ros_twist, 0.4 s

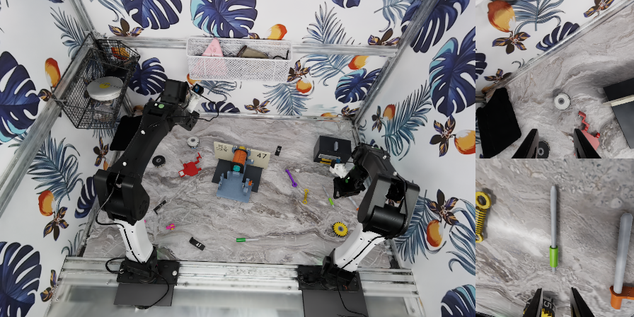R 291 -384 67, -8 12 -99, 24 -96 -13, 27. L 494 201 267, 67 -9 -73, -43 -85 -29, 34. Camera -144 17 936, 56 0 -83, 3 -100 2

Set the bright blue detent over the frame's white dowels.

right_twist: {linear: {x: 0.000, y: 0.000, z: 0.000}, angular: {x: 0.00, y: 0.00, z: 0.00}}
right_gripper: {position: 0.027}
left_twist: {linear: {x: -0.071, y: 0.102, z: -0.049}, angular: {x: 0.12, y: -0.03, z: 0.15}}
left_gripper: {position: 0.033}
